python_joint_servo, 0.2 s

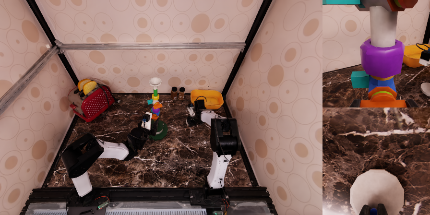R joints 7 113 73 -25 -6 -12, 448 -271 26, 41 13 -90, 25 -97 -2, 7. L joints -50 104 44 60 -25 0, 367 -18 187, 91 -42 -1, -42 -91 1, 45. Camera -131 -52 878, 64 -1 -77, -1 -100 1
right.servo_j([0.118, 1.971, 1.270, -0.437, -0.111, -0.202])
right.gripper.move(0.007)
left.servo_j([-0.880, 1.822, 0.763, 1.052, -0.435, -0.002])
left.gripper.move(0.045)

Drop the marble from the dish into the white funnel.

right.servo_j([0.141, 1.796, 1.227, -0.448, -0.138, -0.183])
right.gripper.move(0.004)
left.gripper.move(0.034)
